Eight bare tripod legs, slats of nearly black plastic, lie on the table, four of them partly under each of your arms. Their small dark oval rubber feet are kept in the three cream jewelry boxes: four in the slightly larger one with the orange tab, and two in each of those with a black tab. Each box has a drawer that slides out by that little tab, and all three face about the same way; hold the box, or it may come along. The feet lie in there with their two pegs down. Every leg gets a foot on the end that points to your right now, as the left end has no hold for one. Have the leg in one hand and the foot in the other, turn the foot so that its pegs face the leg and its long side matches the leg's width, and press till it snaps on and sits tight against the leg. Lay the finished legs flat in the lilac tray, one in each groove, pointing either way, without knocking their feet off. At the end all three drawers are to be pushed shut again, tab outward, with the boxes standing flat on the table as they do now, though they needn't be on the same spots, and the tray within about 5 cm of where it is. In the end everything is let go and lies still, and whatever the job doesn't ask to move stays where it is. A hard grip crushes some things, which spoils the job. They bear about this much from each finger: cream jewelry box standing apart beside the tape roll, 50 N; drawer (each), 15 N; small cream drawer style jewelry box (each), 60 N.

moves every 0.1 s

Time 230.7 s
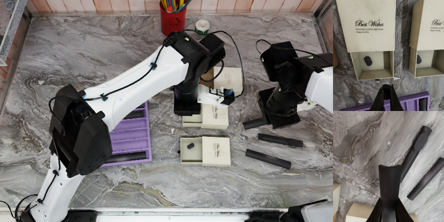C566 R568658315513599503522500402020 L512656315512598488496488401011

R489476500507474491490 L493469498496485492491
R489478501508474492490 L493470498495485492491
R489481501509474492490 L493471498494485492491
R489485500508474492490 L492471497493485492491
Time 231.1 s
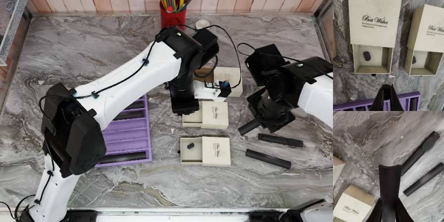C566 R562654314516598511544502410020 L511653314517597485507483402011

R488488501509474492490 L492471496493486493491
R486488503509474492490 L492470495493486493491
R485487504510473493490 L492469495493486493491
R484487506511473493490 L492469495493486493491
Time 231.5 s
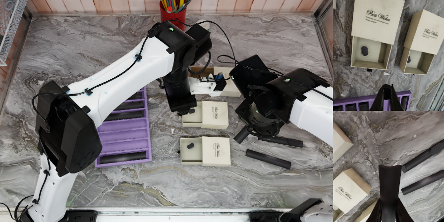C566 R554653311518596520570502429020 L509651314521595479521475405011

R484487506511473493490 L491469495493486493491
R483487506511474494490 L491470494493486493491
R482486507511474494490 L492470494493486493491
R482486507512474496490 L492469494493486493491
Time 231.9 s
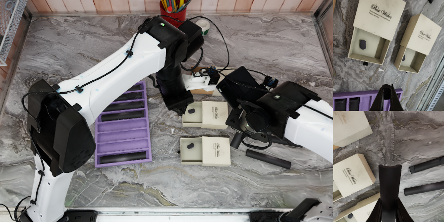C566 R546652310516594530587501451020 L507648313526593475532467411011

R481486507513474497490 L493469495493485493491
R480486507513474499490 L492470495493485493491
R478485508514473500490 L492470495493486493491
R477485509514473501490 L492471495493486494491
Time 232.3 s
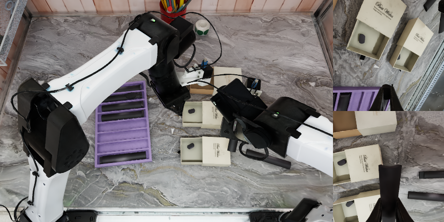C566 R539652308508591540597502477020 L506646312531591472542460418011

R476484508514473502490 L493470495493486493491
R474484508514473503490 L492471494492486493491
R472484508514472504490 L492470494492486493491
R471484507513472504490 L492470495493486493491
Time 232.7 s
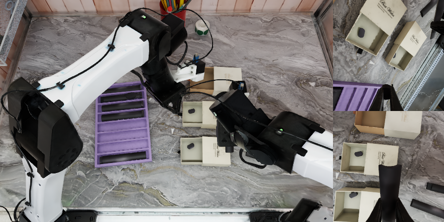C566 R533651306497588548600502504020 L504643311536588469551453428011

R469484506513472505490 L493470494493486494491
R468484506513471506490 L493471494493486494491
R468484505513471506490 L494471495493486493491
R468483505513471507490 L493472495493486493491
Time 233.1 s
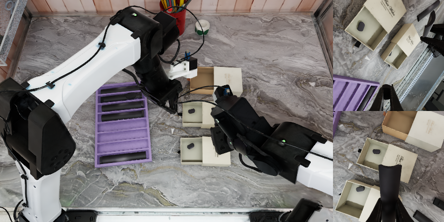C566 R526651304483585551595501530020 L502641310541585466559447439011

R466482504513470508490 L493472496494486493491
R464482504512470509490 L494470496495486492491
R462482503512470511490 L494469497497486490491
R461482503511470512490 L495469498498486489491
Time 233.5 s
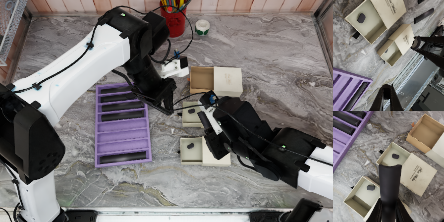C566 R518651302466581548583502555020 L500639308547581466565442451011

R462483502511470513490 L495469499499485488491
R463483503511470513490 L496470501500485488490
R464485503510470513490 L497471501499485488490
R467486503510472512490 L498472502500487489490
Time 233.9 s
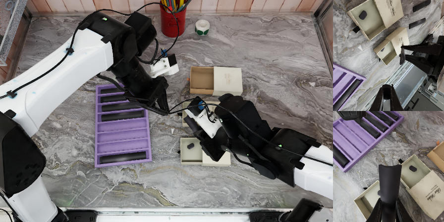C566 R510651299449576540565504576020 L497636307556577470568436463011

R469485502510474512490 L498473502500488489490
R473483503509479511490 L499475502501490490490
R477483503508483510490 L499476503502492491490
R483483505507489509490 L502480503503495492490
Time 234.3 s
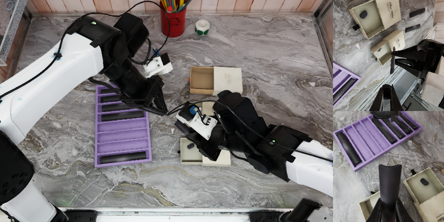C566 R505652297439573531550505587020 L497634307561574473568433471011

R487482506506493508490 L504484502503497493490
R490482507506496507490 L505487500503498494490
R491483508505497507490 L505487499504498494490
R492484508505498507490 L505487499504499494490
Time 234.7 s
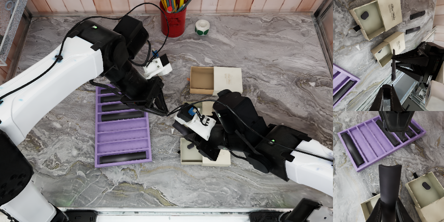C566 R504651296437572530547504588020 L497636307562574473569433473011

R492484508504498507490 L506486498504499494490
R493486507504499505490 L506483499505500494490
R495489505503499504490 L505482499504500494490
R496491504502499503490 L503480500504500494490
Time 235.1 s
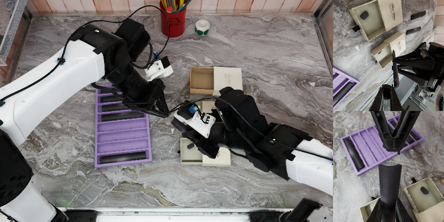C566 R503649297433568531545504589020 L498637307562574474569432473011

R497492503 L502480500504500494490
R498494502 L502480500504500495490
R499495502 L502480500504500495490
R500498501 L502482500504500495490
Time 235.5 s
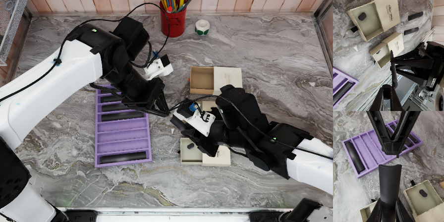C566 R502648298432567531545504589020 L498635307563573475568432472011

L502487500503500496490
L501494502
L501499502
L501501502
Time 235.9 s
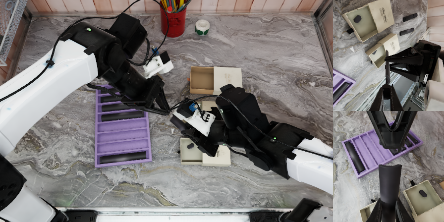C566 R502647298432567531545504589020 L499632306566571476565430470011

hold
hold
L500502501
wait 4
L501502498
L501503496
L501504496
L501504496
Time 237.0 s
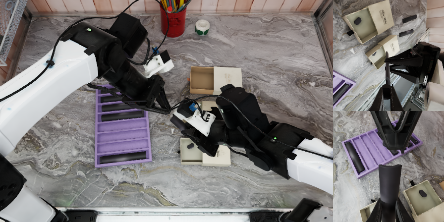C566 R502647298432566531545504589020 L499632307567571477565430470011

L500504495
L500503495
L499503495
L499503495
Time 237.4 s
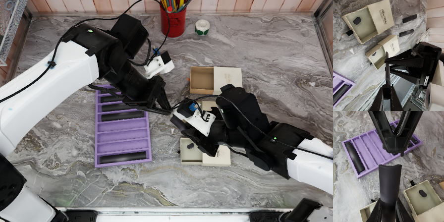C566 R502647298432567531545504589020 L499632306566571477565430471011

L499502496
L499500498
hold
L499498500
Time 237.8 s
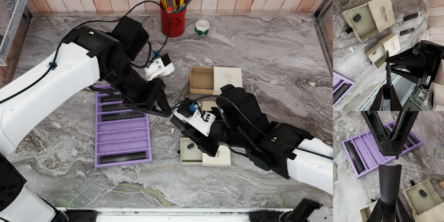C566 R502647298432567531545504589020 L499633306566571476565430471011

hold
hold
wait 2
L501500499
L502500497
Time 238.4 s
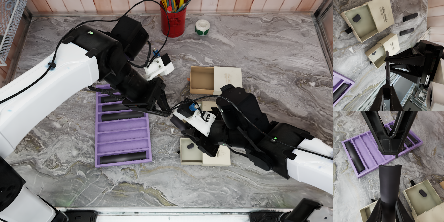C566 R502647298432567531545504589020 L499633306566571476565430471011

L503501497
L502502498
L502503500
L501504501
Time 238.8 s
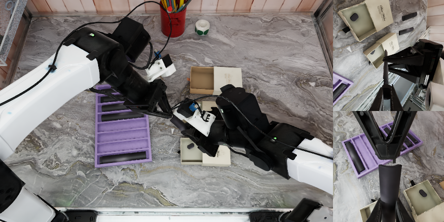C566 R502647298432567531545504589020 L500633305566571476565430470011

L502505500
L502506500
L502504500
L501503500
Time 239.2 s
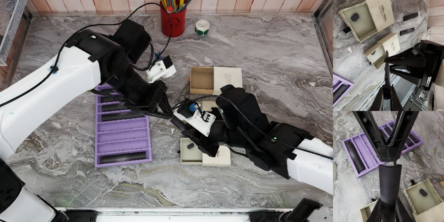C566 R503648298432567531545504589020 L500634305566571477565430471011

hold
hold
hold
hold
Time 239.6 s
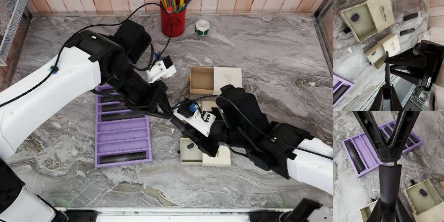C566 R503648298432567531545504589020 L500634305566571477565430470011

L501502499
L502502499
L502502498
L502502499
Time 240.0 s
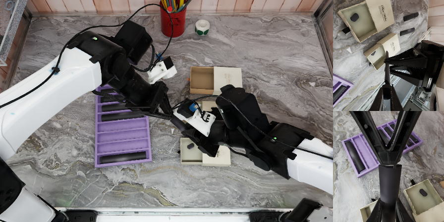C566 R503648298432567531545504589020 L501634304566571477565430470011

L502503499
L502504499
L504507498
L505509497
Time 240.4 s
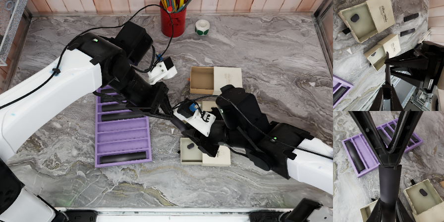C566 R503648298433567531545504589020 L501635304566571477565430470011

L506509496
R499498501 L505509497
R498497502 L505508497
R498496502 L504506498
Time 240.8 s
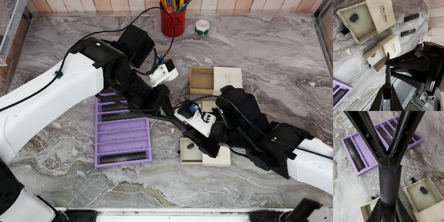C566 R503649298434569530545504589020 L502636304567571478565430470011

R497496502 L502503498
R496496502 L500501499
R497496502 L498498500
R497496502 L497496501
R497496502 L497496501
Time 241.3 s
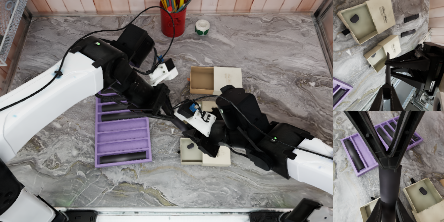C566 R503648298433568531545504589020 L502636305567571478565430470011

R497497501 L498498500
hold
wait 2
L499500500498501500522
L499500500498501500522
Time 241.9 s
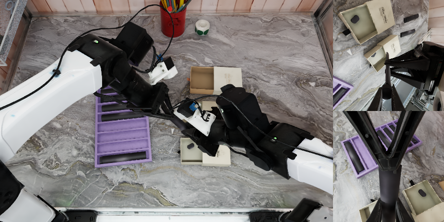C566 R502646299432565532545503589020 L501635304566572478565430470023

L500501500498501500518
R505507495497501497490 L502501502
R507510494496501495490 L502501503
R507510494496501495490 L502501502
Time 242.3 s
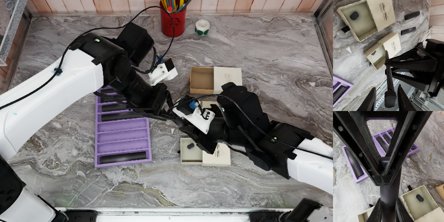C566 R501645300430563533545502589020 L501636304565572476565430471032

R507509495496501495490
R506507496497501496490 L501498501
R505506498498501498490 L496494503
R504504499 L492489505
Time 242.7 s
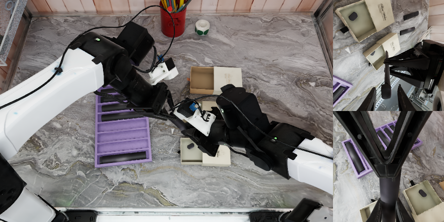C566 R502647298432567531545504589020 L501634304566571476565430470032

R504505499 L485482507
R505507498 L478476509
R498508497499498496490 L466486504501502504500
R491509496498496493490 L457498497502505508500
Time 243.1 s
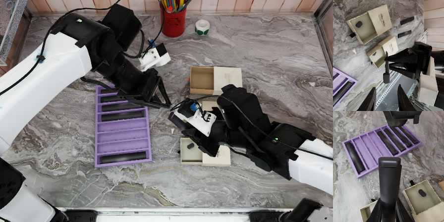C566 R502647298432567531545504589020 L496628309567571478564430468032

R487508496497495492490 L456508491502507510500
R482508497497493490490 L453511490504508511500
R481510496496493489490 L450512490506509512500
R480512496496492488490 L446513489507510513500
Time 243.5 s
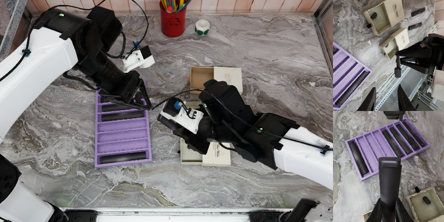C566 R496647297435572525539503592020 L483631309560576477567436462032

R488512495497494490490 L458509489505508510500
R490513495497494490490 L458508488507509511500
R490514495497494489490 L455510487508510511500
R485515495497492487490 L447512487509510513500
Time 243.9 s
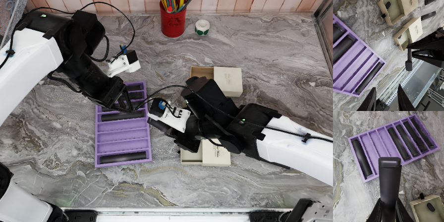C566 R491648297440578519534503594020 L472634308553582478568443453032

R490514496498494489490 L458508489507508511500
R491516495498494489490 L458509490507509511500
R490517495497494488490 L456511489507510511500
R484518495497492487490 L448513488507510512500
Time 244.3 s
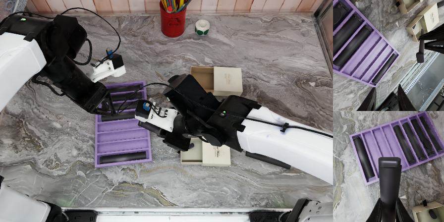C566 R486649296445583514528502596020 L460637308546587480568452445032

R489516495497493490490 L459509489506508510500
R491518494497493489490 L460508489507509511500
R491519493497493488490 L457510488507510511500
R485519494498492487490 L449512489508510512500
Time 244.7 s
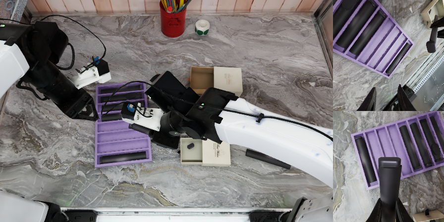C566 R481651295451587510523502597020 L449640306539591483567460437032

R490519493498493489490 L460509492507508510500
R493520493498493488490 L461509493508509510500
R492521494498493487490 L458510492509510510500
R487522495498492486490 L450512491510510510500
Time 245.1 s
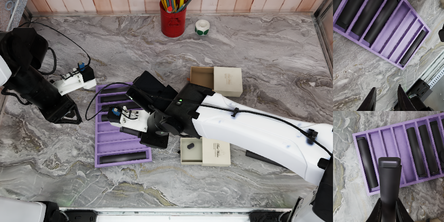C566 R475654295457590506517501599020 L437643306532594488564469430032

R492521494498494488490 L461509493508508509500
R495522493498493487490 L462509494509510509500
R495522493498493486490 L460511493509511510500
R489522494498492485490 L452513491510511511500
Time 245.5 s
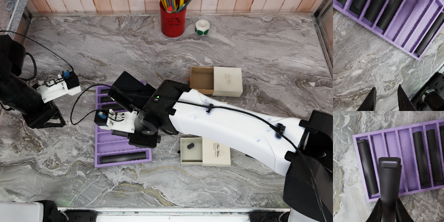C566 R470656294464593504511500599020 L425646305527596495561479423032

R495522492498493487490 L462509493508509510500
R497523491498493486490 L463508494508510509500
R496523491498492485490 L461509495509510508500
R489522493498492485490 L456512492509509508500
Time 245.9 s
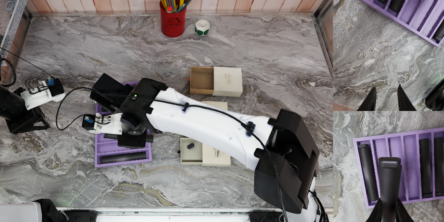C566 R465658294471596502505499600020 L414649305522598502556489418032

R494523492498493486490 L465509492507508508500
R502523491498494486490 L471507494507509508500
R505521492498494486490 L475506495506508507500
R503519494498495488490 L475506493505506506500
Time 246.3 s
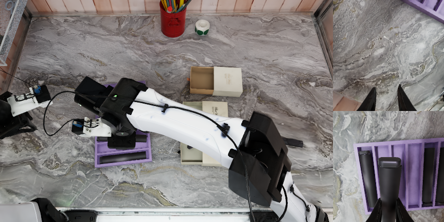C566 R461660293477597501500499600020 L404651305519598508551497414032

R502519493498495489490 L479506493504505506500
R506520492498495489490 L483505493503505505500
R506519492498496489490 L487505493502504504500
R506519493498496490490 L488504493502503504500
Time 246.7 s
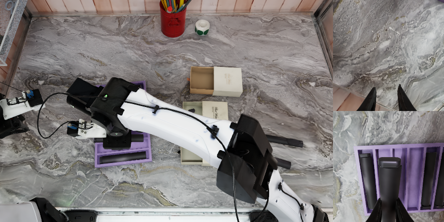C566 R460661293481598501498499600020 L399652305516598512547503412032

R505519493498496490490 L490505492501502503500
R506520493498496490490 L490505492501502503500
R505519494498496491490 L490505492501502503500
R507519494498497491490 L494505493
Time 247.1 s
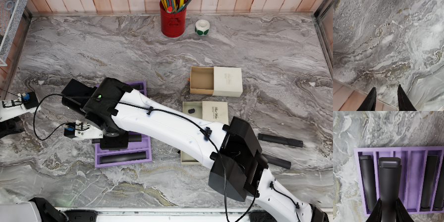C566 R459661293484599501496499600020 L396653305514598514545506411032

R508518494498497492490 L497504493
R509518494498498493490 L500504493
R508518494498498493490 L500504492
R508518494498498493490 L500504492
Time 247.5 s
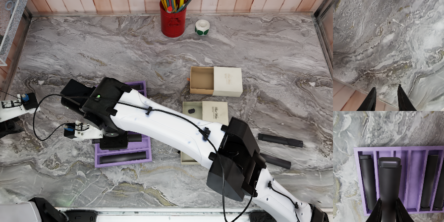C566 R459661293485599501496499600020 L395653305514598514544507410032

R508518494498498493490 L500503492
R506516495498498494490 L500502493
R505512496498499496490 L499499496
R503506498 L499499497
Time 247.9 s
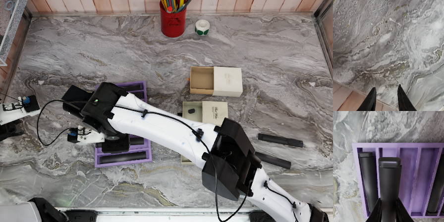C566 R460666291489599499494501600020 L396654303514598514544506410032

L498499498
L499501498
hold
hold
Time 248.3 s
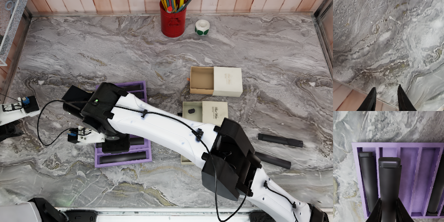C566 R460666291490599498494501600020 L395654303513598513544506411032

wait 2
R500498501
R500498501
R499498501
R499503501
R499508501500499501490
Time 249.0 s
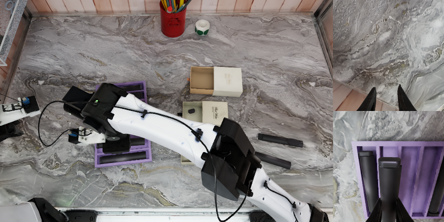C566 R461667291491600498494502600020 L395654303513598513544506411032

R499509501
R498507502
R495503503501499504490
R495503503501500504490
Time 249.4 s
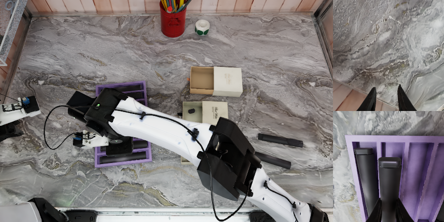C566 R463672290493600497493503600020 L395654303513598513544506411032

R494501502501500504490
R493498503501500505490
R493498503501500504490
R494498502500500504490
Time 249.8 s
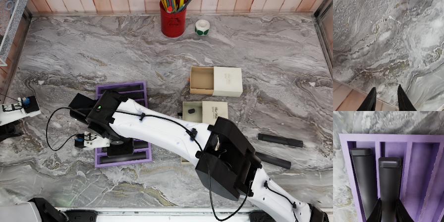C566 R462674290493600497493502600020 L395654303513598513544506411032

R494496502500500504490
R494496502500500504490
R494496502500500504490
R494496501500500504490
R494496501500500504490
R494497501500500504490
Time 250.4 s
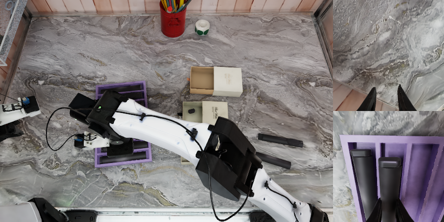C566 R462674290492600497492502600020 L395654303513598513544506411032

R495497501
R497497501
R498497501
R500497501
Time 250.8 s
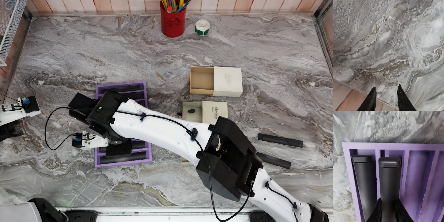C566 R460673290489599497492502600020 L395654303513598513544506411032

R502497501
R502497500
R502497500
R502496500500500499514 L509500502500500499489
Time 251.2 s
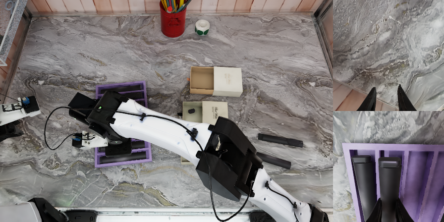C566 R460673290489599497492502600020 L395654303513598513545506411030

R502495501501500499508 L517500504500501500489
R501494501501500499506 L523501505500501500494
R500494502 L526499506
R500483502 L524499506501500501500
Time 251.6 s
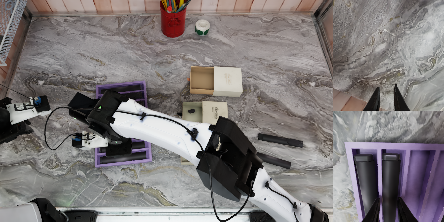C566 R460673290489599497492503600027 L403654304514598512542505410022

R500474502 L523499506
R508467503501504500500 L523500506
R518466502501508499500 L522500507501499501500
R528476501500516497500 L522500507
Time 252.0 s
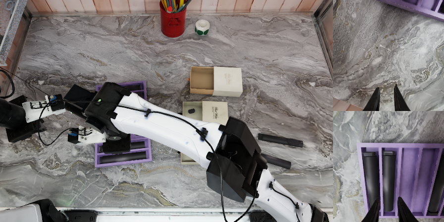C566 R462663290487599498495502600027 L412655305515598512541505409022

R530484502500523497500 L522500507
R531493504500528497500 L523499507501499501500
R531498506501530497500 L523499507
R530499508502532498500 L522499507501499502500
